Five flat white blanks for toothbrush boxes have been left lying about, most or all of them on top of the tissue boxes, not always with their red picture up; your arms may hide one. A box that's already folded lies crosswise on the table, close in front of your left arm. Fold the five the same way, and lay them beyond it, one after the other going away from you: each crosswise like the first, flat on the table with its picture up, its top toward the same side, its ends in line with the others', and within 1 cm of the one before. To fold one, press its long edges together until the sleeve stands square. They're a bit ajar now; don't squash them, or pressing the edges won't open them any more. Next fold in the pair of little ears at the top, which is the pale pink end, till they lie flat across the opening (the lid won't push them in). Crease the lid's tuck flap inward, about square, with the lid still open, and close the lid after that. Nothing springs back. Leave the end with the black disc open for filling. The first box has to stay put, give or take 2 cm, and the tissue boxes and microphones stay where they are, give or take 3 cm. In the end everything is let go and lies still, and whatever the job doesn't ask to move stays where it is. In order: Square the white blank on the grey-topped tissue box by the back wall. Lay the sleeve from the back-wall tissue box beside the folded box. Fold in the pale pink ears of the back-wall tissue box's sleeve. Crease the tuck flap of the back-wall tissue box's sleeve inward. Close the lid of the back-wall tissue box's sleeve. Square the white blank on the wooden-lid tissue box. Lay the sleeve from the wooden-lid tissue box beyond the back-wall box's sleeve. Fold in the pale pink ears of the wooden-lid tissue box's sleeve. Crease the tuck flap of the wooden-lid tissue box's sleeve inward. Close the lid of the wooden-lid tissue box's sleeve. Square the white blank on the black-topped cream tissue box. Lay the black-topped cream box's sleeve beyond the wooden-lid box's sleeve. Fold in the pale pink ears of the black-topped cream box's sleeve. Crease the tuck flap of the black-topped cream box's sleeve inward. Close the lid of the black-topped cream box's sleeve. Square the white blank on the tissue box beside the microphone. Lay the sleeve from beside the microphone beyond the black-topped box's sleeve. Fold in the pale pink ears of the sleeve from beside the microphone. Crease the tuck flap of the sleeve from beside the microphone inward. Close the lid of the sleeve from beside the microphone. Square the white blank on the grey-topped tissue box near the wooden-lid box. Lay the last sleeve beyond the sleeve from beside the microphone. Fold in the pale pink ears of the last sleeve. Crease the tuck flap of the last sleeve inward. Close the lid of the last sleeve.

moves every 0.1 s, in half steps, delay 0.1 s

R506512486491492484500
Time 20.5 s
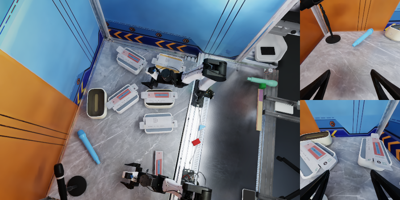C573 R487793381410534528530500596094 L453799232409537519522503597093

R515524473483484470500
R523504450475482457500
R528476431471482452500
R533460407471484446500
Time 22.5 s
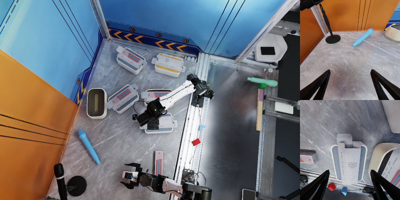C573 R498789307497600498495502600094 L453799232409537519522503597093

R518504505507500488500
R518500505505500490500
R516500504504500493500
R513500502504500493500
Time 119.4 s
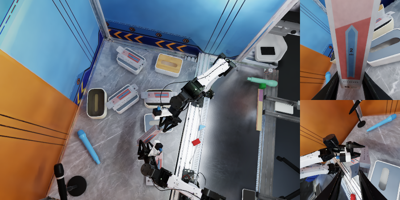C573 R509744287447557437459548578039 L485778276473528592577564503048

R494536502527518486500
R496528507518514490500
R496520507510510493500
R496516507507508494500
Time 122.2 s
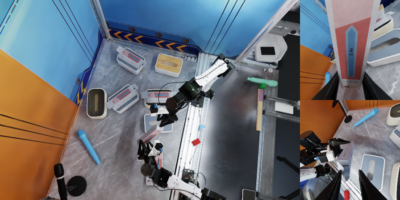C573 R506752297446566448471543585040 L486778276473528592577564503048

R487520498499498502500
R488520495
R491518497
R493516498
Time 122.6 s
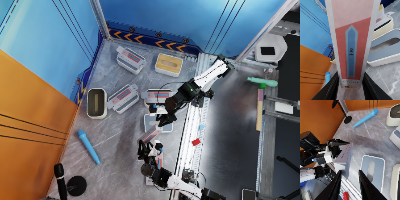C573 R505754296445565448470543585040 L486778276473528592577564503048

R494514500
R496512499
R496514499
R498510501
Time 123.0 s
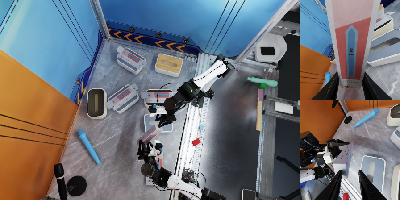C573 R505755296445565448470543585040 L486778276473528592577564503048

R498506501
R500504500
hold
L501496502
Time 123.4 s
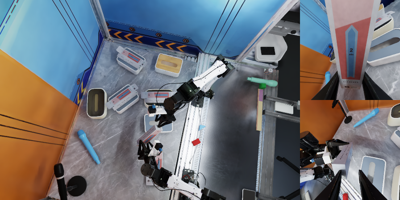C573 R504755296445565447470543585040 L485779276473529592577564503048

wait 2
L501496502
L501496502
R513496509503498497500 L501496502
R524490518 L501496502
R541472534503498495500 L501496502
R556452548503496497500
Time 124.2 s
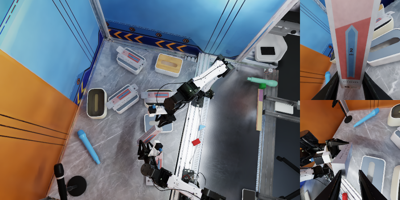C573 R506755297446566448469542585040 L486778276473528592577564502048

R554446561506498498523 L490514488486486494490
R549446567506498500523 L484532474472472483490
R527478586522502491534 L480546447455460476490
R512512603536506481522 L480554427441456471490
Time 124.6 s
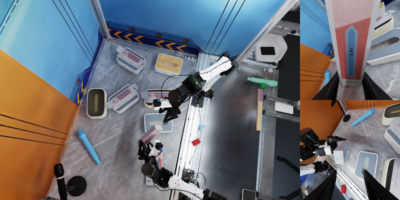C573 R511750307446569451470539587072 L485779274469535588579561504048

R490546615546510472521 L481566401430456467490
R479572619548510465510 L486576381422456461490
R473590619548510457506 L489584365415460459490
R470590615545510455500 L492588352412462455490
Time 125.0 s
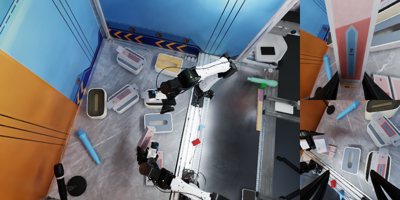C573 R505761328459587474485521596093 L480783260459566563586551503048

R468588610540510453500 L497592351409468454490
R469586605538510451500 L503590349409472452490
R477580590532510453500 L505584357409478452490
R483574576526510455500 L507576360411482451490
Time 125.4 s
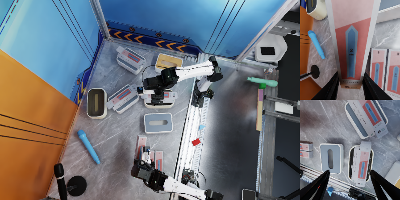C573 R497778343481598492496507600093 L476793243468591528594534500048

R495560554520508461500 L509572383420488455490
R499548538514506464500 L514568398427492457490
R507534523509504472500 L519560423441496461490
R510522514506504479500 L520554442450498467490
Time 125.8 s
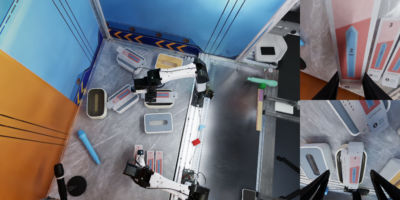C573 R494787348496600498499502600093 L475802233482598501598518497048

R511506509504502486500 L522542462462502472490
R512494507503502491500 L522534475472504477490
R512490507504502493500 L521522479480502481490
R512490507504502493500 L521512479483500484490
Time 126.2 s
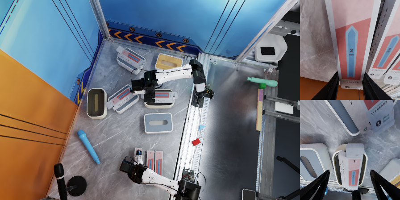C573 R494789348499600499499501600093 L475808231489599491599510495048

R512490507504502493500 L520506477484500488490
R512490507504502493500 L518506478486500488490
R510492505502502493500 L520508477486500488490
R509496503503502495500 L521508479486500488490
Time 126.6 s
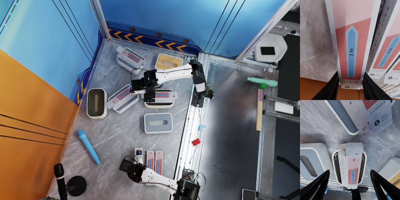C573 R495788349500600500499500600093 L475808230490599489599509494048

R507500502 L520506482488500489490
R505500503 L515504487491500490490
L508500493496500495490
L503500497
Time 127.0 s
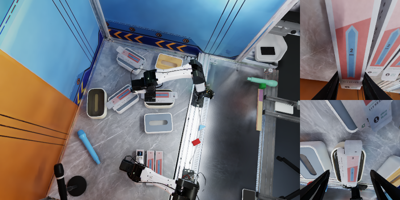C573 R496788349502600501499499600093 L477808228494599484600505494048

hold
hold
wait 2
R495508497502502501500 L502508501
R493514496505504503500 L504516501
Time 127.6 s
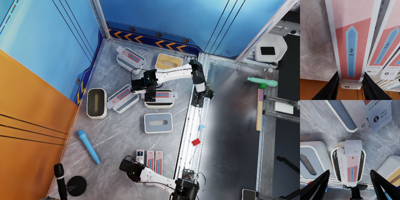C573 R496788349502600501500499600093 L477808228495599484600504494048

R491528497 L511520501
R493540496 L519524501
R496548493 L519518501
R496550493 L513510502
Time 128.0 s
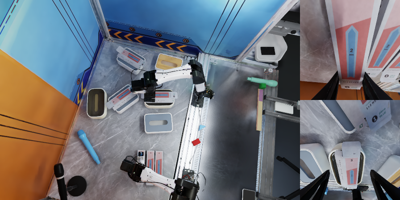C573 R496792350502600503503497600093 L480811228496599484600503494048

R496544493 L509504503
R494540493501496502500 L511504503
R496534493 L509504503
R498530494500496500500 L509502503
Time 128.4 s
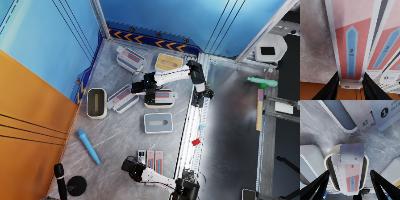C573 R496797350502600503503497600093 L480811228495599484600504495048

R498522494 L509502502
R498514494 L509502502
R500512494 L509502502
R500510494 L509502502
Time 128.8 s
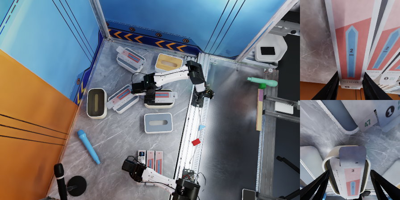C573 R496798350502600503503497600093 L480812228494599484600505495048

R502510493 L506500500
R503510495
R503510495
R501508498
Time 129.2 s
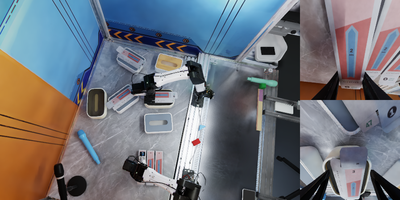C573 R496799349502600503502497600093 L481812228494599485600505495048

R499504498
hold
hold
hold
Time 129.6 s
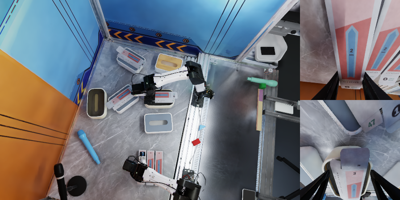C573 R495800349502600503502497600093 L481812228494599485600505495048

hold
hold
R499506498 L500500500499500498514
R499512496502498501500
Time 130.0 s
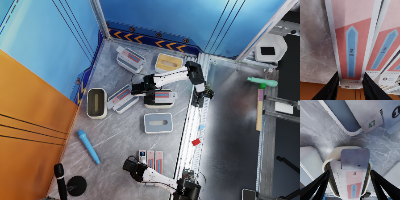C573 R495800349502600503502497600093 L481812228495599485600505495050

R500516494504498501493 L500500500499500498506
R502516493504498499493 L496500501
R499510498 L494500502
R499504502 L493500504
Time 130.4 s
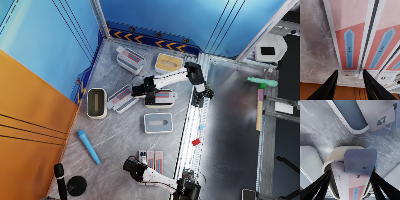C573 R496802348503600504499496600087 L482812228496599484600503494057

R499502504 L493500504
R499500504 L492500502
R499500504 L494494502500500500505
R499500504 L498490501500500500505
L502482499499500498514
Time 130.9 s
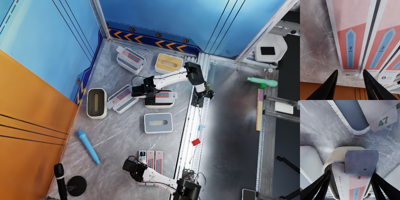C573 R496802348503600504499496600087 L481811228495599484600504494061

L506476498499500498511
R499500502502502501494 L506464498499500498510
R499502502502502501494 L506456498499500498505
R501502502502502499488 L506444498
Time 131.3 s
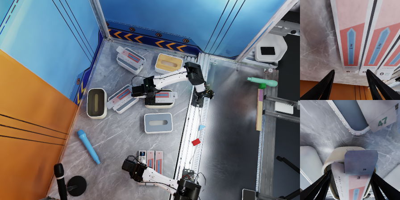C573 R496802348502600505499495600082 L481807228497599484600503495076

R501502502500502500491 L508434498
R502500501502502499494 L510428497
R502498501504502499500 L512428497
R502494501506502500500 L512436497
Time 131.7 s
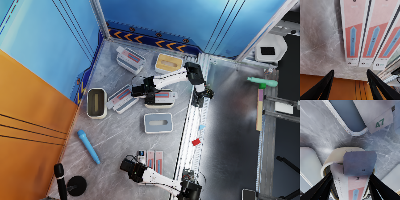C573 R495802348502600506500494600073 L480798228496599484600504495076

R502492501508502500500 L512444497
R504486499506500498494 L512456497500500500500
R503480497504498499494 L510466497
R503476495498498499491 L510478497
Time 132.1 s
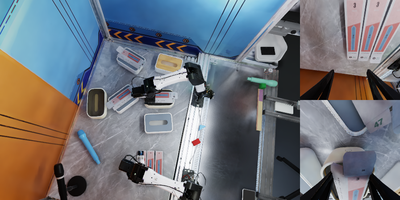C573 R496802348502600508501492600070 L480791228496599484600503495076

R500476492491498498493 L506482498
R499478490487498500492 L504486499
R497480490484496501495 L504488499
R498482494485498500493 L502488499
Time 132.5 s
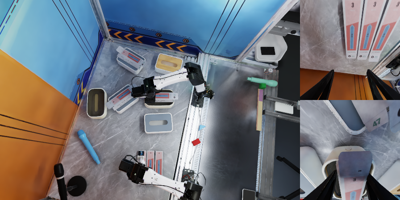C573 R496801348503600507500493600059 L480791228497599484600502495076

R498482499486498502495 L502488499
R498482499490498503500 L502490499
R497482497492496502500 L500492500
R498482494495496504500 L500496500
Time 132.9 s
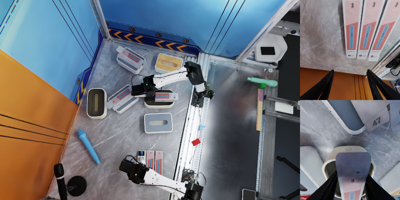C573 R496801348503600503501496600055 L481789228496599484600504495076

R498482494495496504500
R498482494495496504500
R498482494495498504500
R497482497
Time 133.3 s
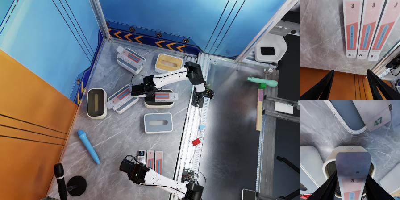C573 R496801348503600502500498600055 L481789228496599484600504495076

R498484499
R498486499
R500492500
hold
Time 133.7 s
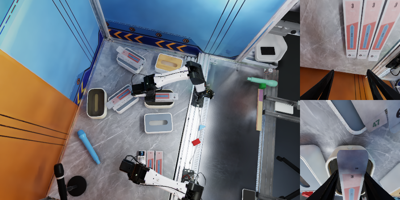C573 R496799348502600501500499600055 L481789228496599484600504495076

hold
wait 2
R500508500512500499508
R500516500527500498508
R499516502525500499500
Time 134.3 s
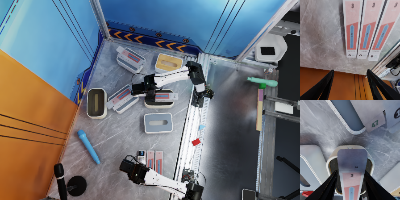C573 R496798348501600504500496600062 L481789228496599484600504495076

R499514502518502499500
R498516507512504497500
R498516507510504497500
R498516507507504496500
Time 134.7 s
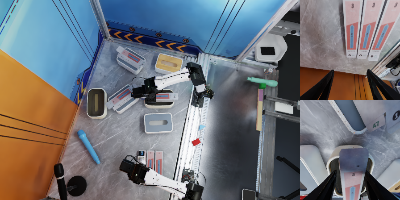C573 R496798347500600509498491600062 L481789228496599484600504495076

R498516507507504496477
R499514504505504496477
R501512502503502497487
R504514505503502497492
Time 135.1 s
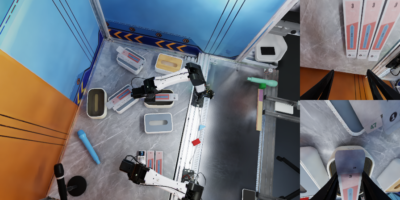C573 R495798347500599511500489599048 L481789228496599484600504495076

R504514505503502497492
R503512503503500497492
R506502505
R510492505503500495490
R510472505502500493490
R512452505502500493490
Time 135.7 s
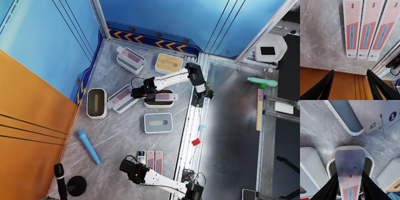C573 R495798348502599512500488599048 L481789228496599484600504495076

R503432497499504498490 L494492502496492516500
R495418491499508502490 L488486503493486531500
R470412476493524519490 L490464524496478549500
R452414464488538531490 L491444540499474561500
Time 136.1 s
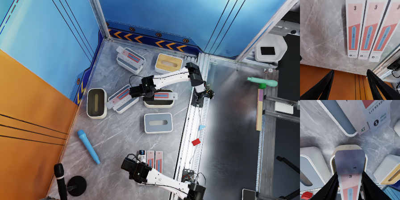C573 R492788347499599513506487599048 L481787230486598483599514496076

R432418445481544543490 L490428565505472567500
R414420434477546550490 L490424580513470571500
R401426427472546552490 L489428591520470569500
R388430425467546558490 L487428598529468569500
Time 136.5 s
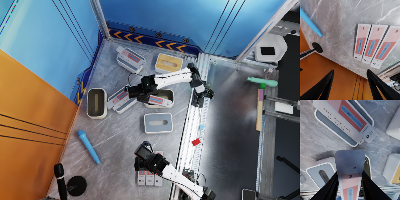C573 R481778339481598508529498596048 L483776245457589488590544501076

R382430426461546559490 L485430603539470568500
R380426425456544561490 L480430610545472568500
R379422423452542562490 L478434615555474567500
R381418423446538564490 L479440619562474563500
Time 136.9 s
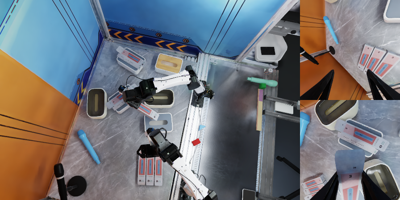C573 R466774330459591501548521585048 L485769264434575500574566514076

R395420429447532562490 L474460616567478557500
R408424437449526559490 L472472617572480552500
R433438451456518549490 L464490603569484542500
R453438462463510542490 L459496594567486536500
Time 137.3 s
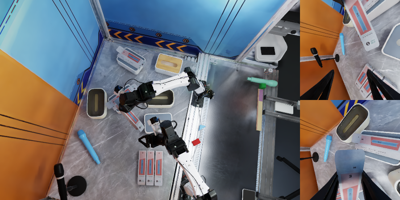C573 R454773323441580494555546570048 L484767282419557516559573536076

R470428469472504538490 L455500572559488529500
R482422476477498536490 L454500555551490524500
R489414478482496532490 L456498536541490519500
R494412481486494529490 L463498522532490516500
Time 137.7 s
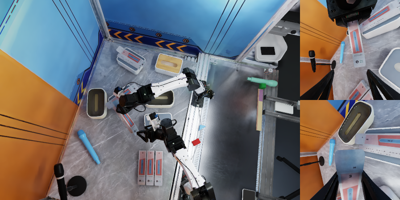C573 R451775321435576492555554564048 L480771291414544526551569552076

R492414479487494527490 L468494512522490510500
R496420480488492524490 L475494505515490508500
R499424482490492522490 L480494504512492507500
R499426484490492522490 L484498501510492505500
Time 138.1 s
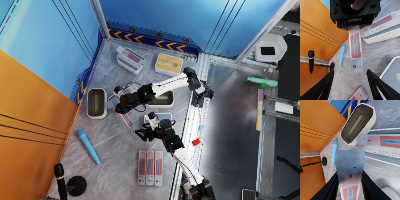C573 R451772321433573490553557563048 L479770292413541528549567556076

R500434485491494519490 L483500499507492504500
R499452490494494514490 L485502498505492503500
R498480492497496505490 L487504498505492503500
R499506496 L491500497505494503500
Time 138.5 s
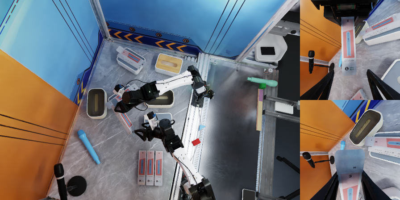C573 R451763319427566485546565561048 L477771292412540527548566558076

R500514500 L495498497
R498514501 L497498497
R498514501
R499514502
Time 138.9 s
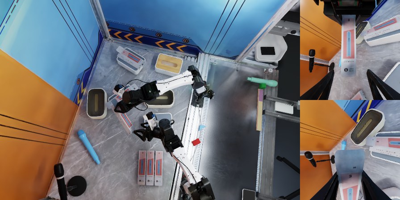C573 R451763319427566485546565561048 L476770292411538526546566560076

R499514502
R498512501
R498510501
R498506501
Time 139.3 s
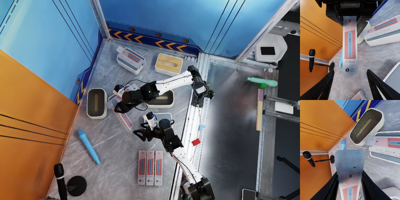C573 R451765319428568485547563562048 L476770292411538526546566560076

hold
R498492501
R498494501
R500496500
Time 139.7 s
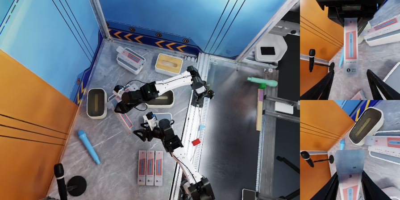C573 R450765319428568485547563562048 L476770292411538526546566560076

R501500502
hold
L490506507
L479510513499504498500
L460520518
L445522525501504498500
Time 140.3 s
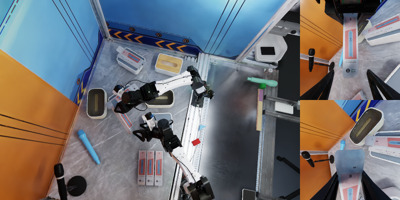C573 R450765319428568485547563562048 L473773291411540524546566560076

L445516527
L452504529506504500500
L465488529507504504500
L473480529507502504500
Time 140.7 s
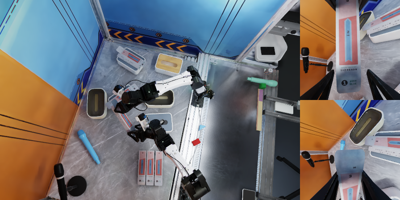C573 R450765319428568485547563562048 L466780291412543522546566559076

L484478524507504504493
L489478520507504504493
L493480519506504505500
L495480518505504503500
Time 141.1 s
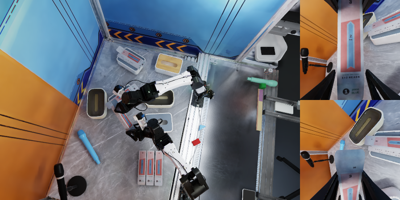C573 R451765319428568485547563562048 L464779292412542522546565560070

R500496500 L497482518505504503500
R500496500 L497482518503504503500
R500496500 L496486516503504503491
R500494500 L497490511502504501491
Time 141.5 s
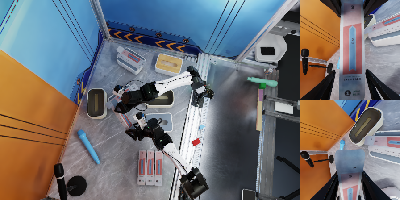C573 R451766319428568485547563562048 L464777294411540523546565561064

R500494500 L500496506500502500495
R500494500
R500494500
R498494501
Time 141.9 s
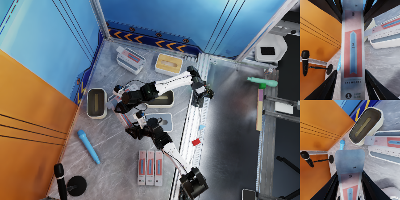C573 R451766319428568485547563562048 L463776295412540524546565561062

R500496500 L502504499500500500478
R500494500 L502504499500500500478
L501502498500500500488
L501502496498498501492
